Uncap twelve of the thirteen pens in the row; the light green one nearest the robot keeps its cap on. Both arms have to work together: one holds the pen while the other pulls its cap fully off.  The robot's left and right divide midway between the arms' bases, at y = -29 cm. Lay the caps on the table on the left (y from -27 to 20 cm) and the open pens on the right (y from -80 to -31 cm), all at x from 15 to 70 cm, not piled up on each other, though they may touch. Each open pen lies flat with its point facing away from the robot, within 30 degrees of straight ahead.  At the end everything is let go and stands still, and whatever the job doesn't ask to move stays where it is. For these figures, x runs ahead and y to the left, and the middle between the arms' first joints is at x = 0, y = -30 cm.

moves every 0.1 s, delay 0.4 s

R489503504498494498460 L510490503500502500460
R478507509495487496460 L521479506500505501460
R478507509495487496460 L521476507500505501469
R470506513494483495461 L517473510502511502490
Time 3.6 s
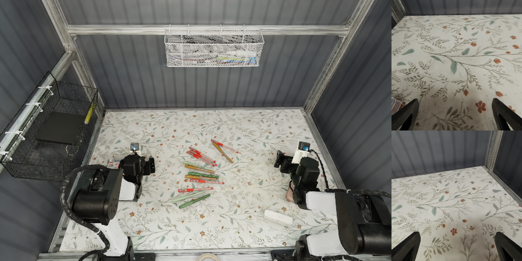C550 R602692387513533593598508484095 L437708392489546588599505510096

R465505515494480494470 L511480508500516504494
R458506518492476493489 L511488505498521505500
R456508518491475492500 L514487506499526506500
R455508516491474492500 L519484507500528506500
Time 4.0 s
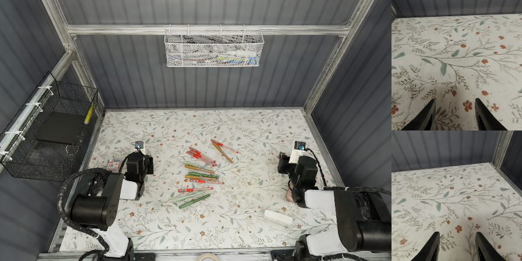C550 R597695388505538592600505492027 L443703393494546589600506504047

R455510514490474492500 L521483507501530506500
R456511512490474492500 L522483506501531505500
R456511512489474492500 L522485505501531505500
R456512511489473492500 L522487503500531505500
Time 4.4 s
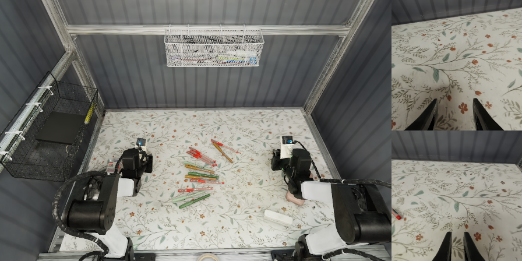C550 R586696394488545589599499514017 L445703394509550586598509484047

R456512510489473493500 L523491502500531505500
R455513508489473493500 L523496500498531505500
R455514506488473493500 L522501499497531505500
R455515506488473492500 L521501498497531505500
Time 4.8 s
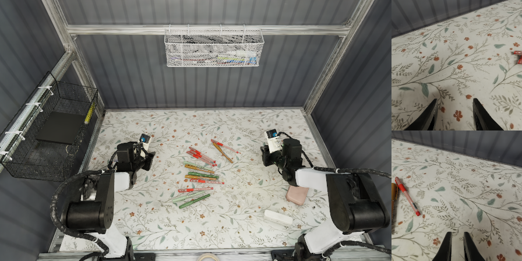C550 R573697400471554579593495537017 L450698397530550581590514458047

R457515505488473492500 L520500497497531505500
R459520503488473493500 L520500496497531505500
R462524500488474493500 L519501494496530504500
R473522495490480495500 L515502492496523502500
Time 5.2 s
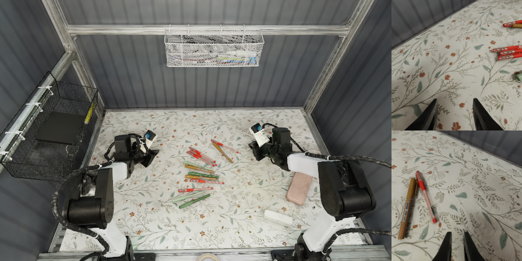C550 R561699406458563565581493559017 L456697399548553570574518435047

R481524491490482496500 L515503490496523502500
R487524490491483496500 L515502490495523502500
R489518494494486498500 L512500493496519501500
R491513493496490499500 L514499492496521501500
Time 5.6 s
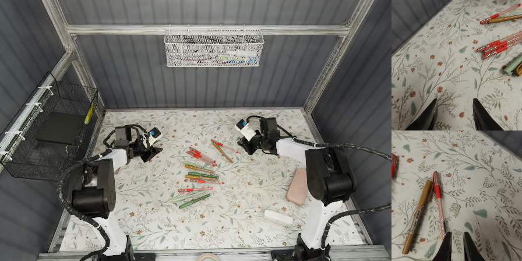C550 R550704410450571549565494575017 L460696401561557555553521418047

R493506492497493500500 L517500489495524501500
R494502495498495501500 L515499491496520500500
R494502497498496501500 L516500489495520500500
R493501498498496502500 L516500485494519499500
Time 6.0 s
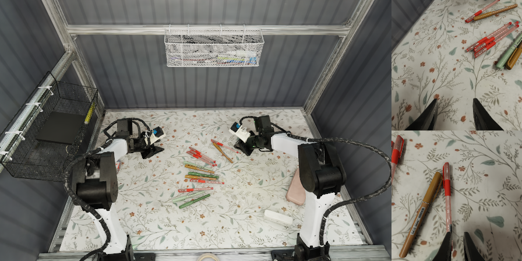C550 R548710409448576539557496582017 L462696401567561543538522410047

R494501498499497501500 L516498490495520499500
R496502497 L515499489495519499500
R497502497 L515499487494519499500
R499502499 L515499486493520499500
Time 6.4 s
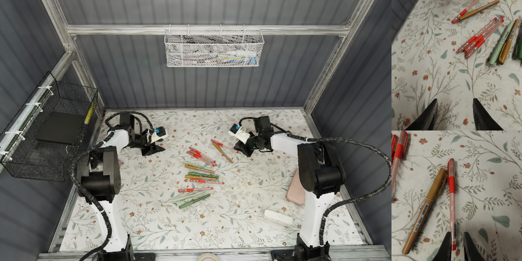C550 R548709409447576537555497584017 L465696403571564530520522405047

R500502500 L513498486493515499500
L510499485493510498500
L507499483493506497500
L505498487494503497500
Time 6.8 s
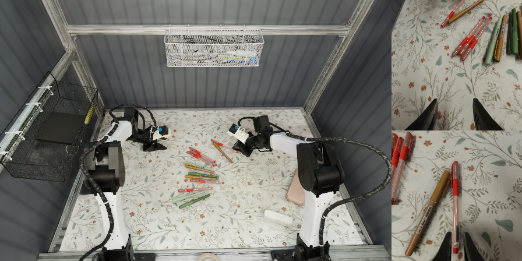C550 R546710408446576536553498585017 L468696404572567517502523403047

L504498491495502497500
L504498493496502496500
L504498495496501497500
L504498496497501497500
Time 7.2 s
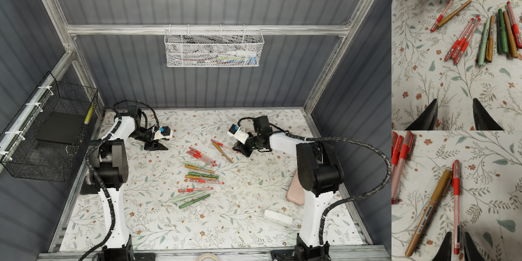C550 R546710408446576535553498585017 L469696402573568510494521402047

L503498497
L502498499
hold
hold
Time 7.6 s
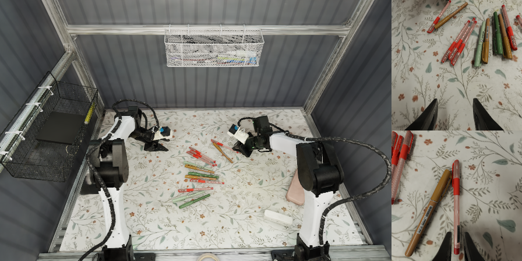C550 R546710408446576535553498585017 L470696401574567507494518402047

hold
hold
R500505500499500500510
R500510500498500500510
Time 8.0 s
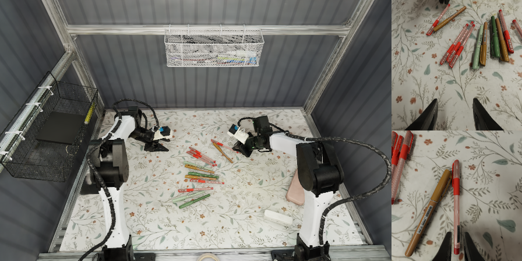C550 R546710408446576535553498585017 L470695400575566506493517402047

R501514500497500500505
R501515500497500500500
R500512500497500500495
R500510501498500500495
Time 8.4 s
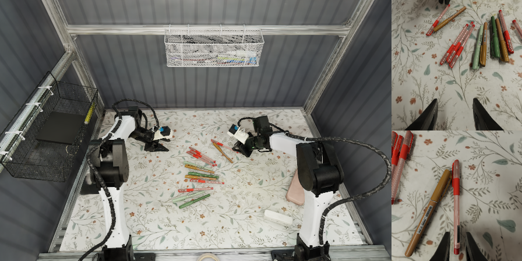C550 R546711408446576535553499585026 L470695400575566506493517402047

R500506501499500500494
R501504500499500500494
R501503500500500500494
R501503500500500500494
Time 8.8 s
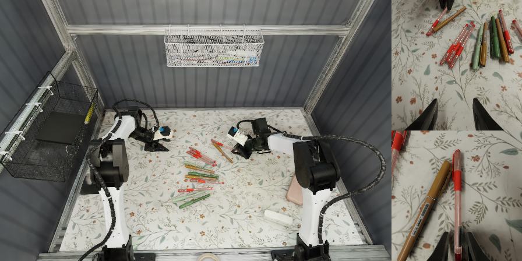C550 R546715408446578532553501585022 L470695400575566506493517402047

R501503500500500500494
R501503500500500500495
R501503500499500500495
R501503499499500500495
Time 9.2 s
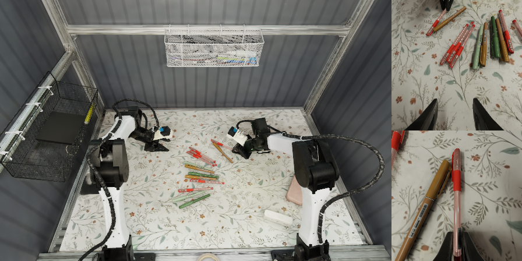C550 R546716408446578532553501585013 L470695400575566506493517402047

R501503499499500500495
R501503499499501500495
R501503499499500500507
R501488499502500500500 L511502498501502500500
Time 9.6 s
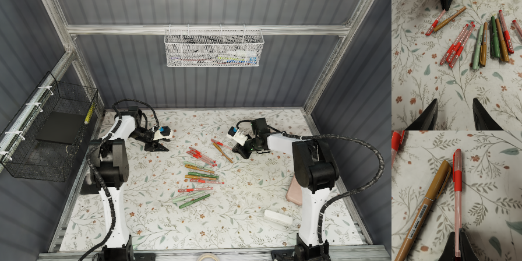C550 R546716408446578532553501585008 L470695400575566506493517402047

R501472499505500501500 L523503497502504500500
R501469498505500501500 L524504496502504500500
R494459491504495501500 L526505493501504500500
R487451483503490501500 L525505493501503500500
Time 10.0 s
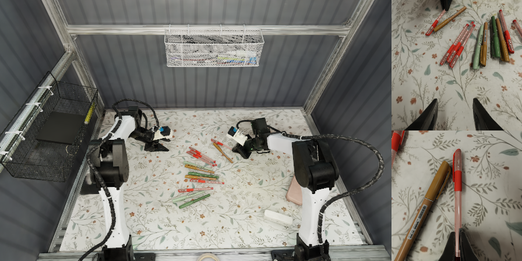C550 R546716408446578533553501585008 L471695401575566507493518402047

R484452480502488500500 L521503494501502500500
R474457474501485501500 L522502495502502500500
R469466467501484501500 L524500495502503500500
R468474461500484501500 L524500495502503500500
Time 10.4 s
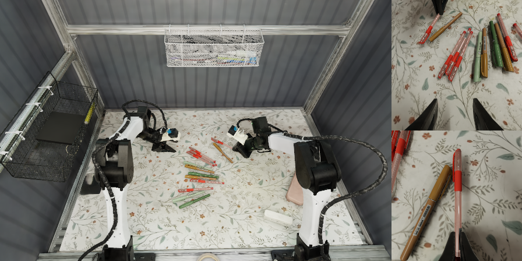C550 R546711407446578532551500586008 L480697399575566503486520403047

R468477460499484501500 L524500495502503500500
R471479461499485501500 L522501495502502500500
R477481466499487501500 L518502496501501500500
R486482476500491502500 L517502495
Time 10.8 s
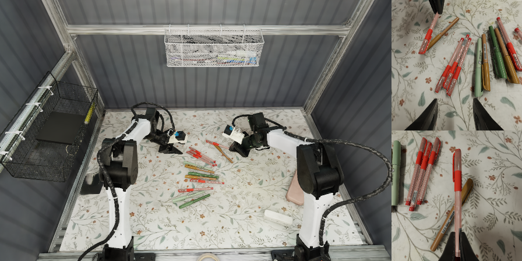C550 R538705400443579523538501592008 L488698398576565501481523404047

R494483485501495502500 L516501495
R498482491502498502500 L511501495
R499482492502498502500 L510500495
R499482493502498502500 L508498497
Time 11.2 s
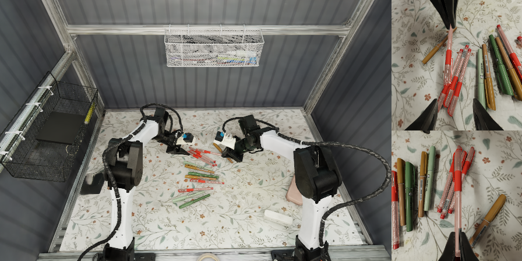C550 R530704391441579513526503597008 L496699397576564499478525406047

R499483493502498502500 L507498497
R499485494502499502500 L506497497
R498491495 L506496497
R499498497 L506495497
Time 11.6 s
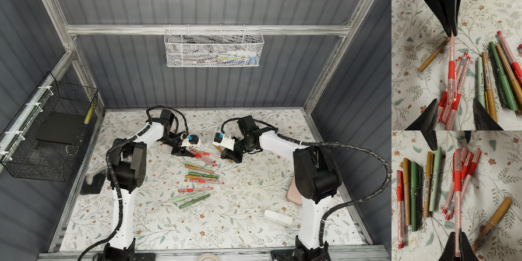C550 R530703390441579513525503597008 L501700395577564498478523405047

R499502498 L506494498
R499503499 L503494498
R499503500 L500494499
R500503500 L497493499
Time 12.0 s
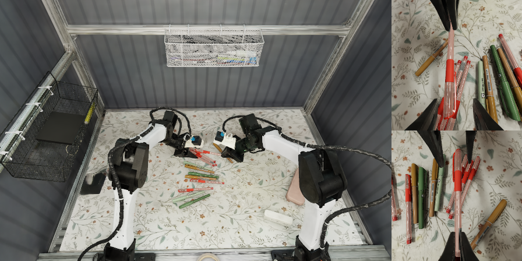C550 R530699389439578514524501597008 L504701395577564497478523405047

R500502501 L497493499
R500502501 L497493499
R500502501 L497493499
R500502501 L497492499
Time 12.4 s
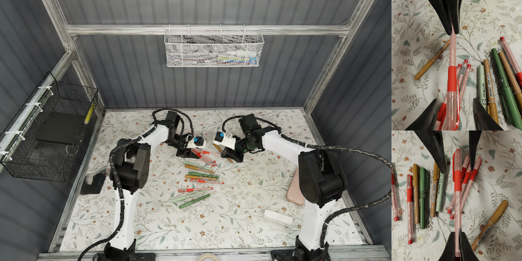C550 R529699389439578514524501597008 L505702395577564498478523405047

R500502501 L498491501
R500502501 L499493501
R500502501 L500498501
R500502501
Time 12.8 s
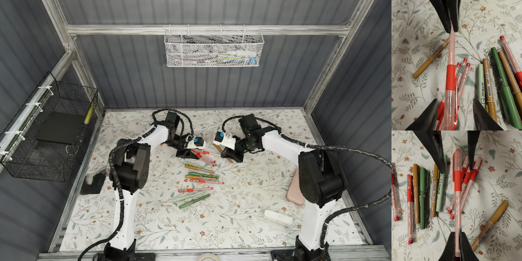C550 R529699389439578514524501597008 L505702394576565498479522405047

R500502501 L500502500
R500502501 L500502500
L500502500
L500502500
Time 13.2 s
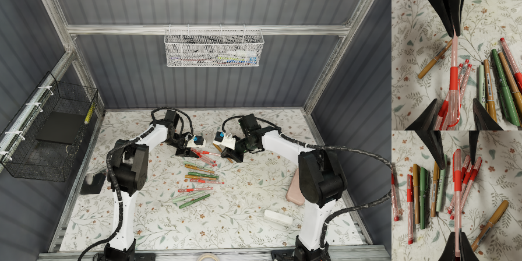C550 R529699389439578514524501597008 L505699394576565500479524405047

L500502499
hold
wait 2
L500502500
hold
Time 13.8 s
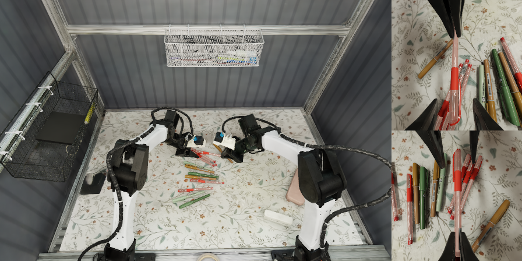C550 R529699389439578513524502597008 L505699394576565500479524405047

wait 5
R500499501500500500490 L500502501500501500500
L501502503499502500500
L501502503499502500460
L501501502500502500460
L501501499499502500474
L501500500500501499489
L501500501500501499489
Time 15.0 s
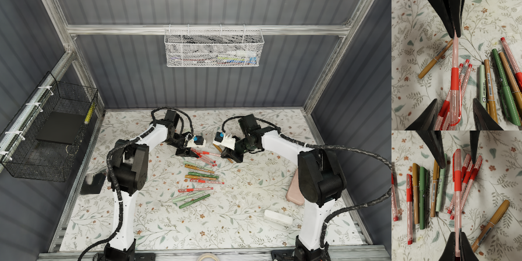C550 R529699389439578514524502597008 L505700395576565500479525405026

L501500501500501499489
R508503497498501497493 L493501505500499502490
R516507496496503494493 L486502509501496504490
R524510493494505491493 L478503512501494507490
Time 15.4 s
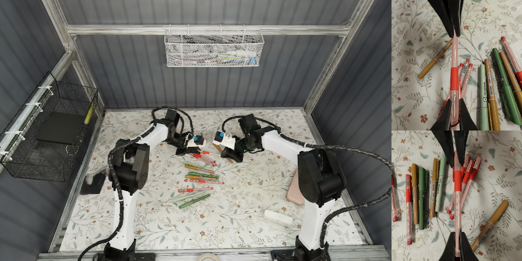C550 R529699389439578514524502597008 L505700395576565499478524406012

R529513490492506488493 L470504516502492509490
R537515488490507485493 L463505520503490511490
R543517486488508483493 L455506524503488513490
R551514484489508483493 L448502525503488513490
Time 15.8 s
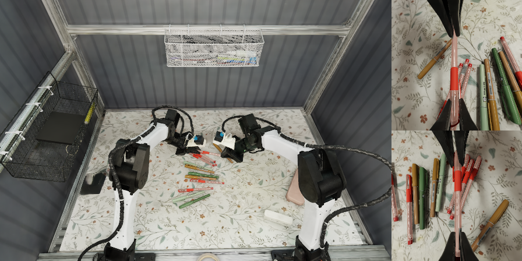C550 R529699389439578513524502597008 L505700395575566498477524406012

R558511482490508484493 L441499526503489512490
R572514485490513485493 L438502534502485511490
R575512490493517489493 L443505537499483506490
R560503499500516495493 L466509529496485502490
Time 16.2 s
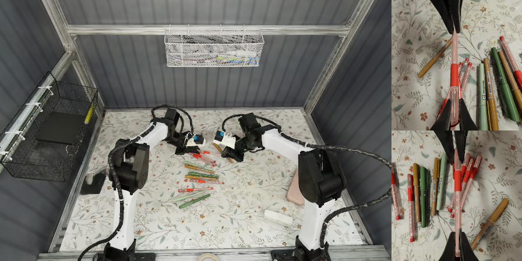C550 R530698389440579513525503597008 L503699395575567499478523405012

R537497500503510497493 L486510515494491501490
R534495505505511498493 L487507516494489500490
R537496508505513499493 L483503522495487498490
R545497509505516500493 L476502529494484497490
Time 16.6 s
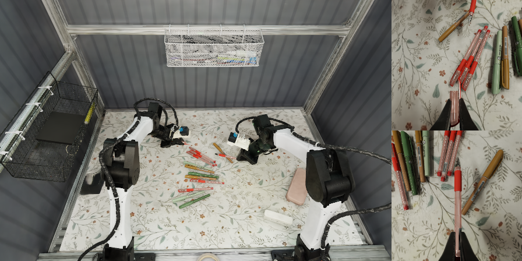C550 R551703386452587512541510591008 L484699408569572512492524403012

R537496509505514500493 L479503523495487498490
R536496509505514500493 L480504522494486497490
R537495509506515500493 L482503522494486497490
R543496510506517500493 L480501527494484496490
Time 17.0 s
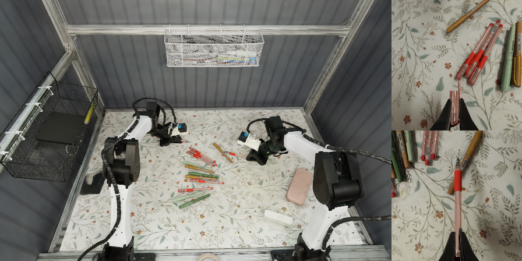C550 R562704389454586519551508586008 L482701413568571515501519402012

R536495508505514500493 L482501522495487496490
R536495509505514500493 L480502521495487496490
R537495509505514500493 L480503524495486496490
R543496509505517500493 L479503528495485495490
